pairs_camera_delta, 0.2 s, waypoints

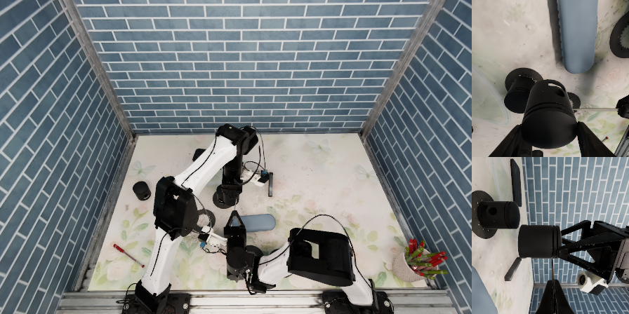R -3 192 817, -3 -77 64, -5 -64 -77, 2. L -12 110 857, -2 68 74, -4 74 -68, 56. Camera 889, 0 -64 -77

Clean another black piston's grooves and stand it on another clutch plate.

R: position x=+4 y=-5 z=+1 rotation rx=+0.0 ry=+0.1 rz=+2.4 grip=-2 | L: position x=+2 y=-9 z=+2 rotation rx=+2.0 ry=+1.1 rz=-0.2 grip=-41
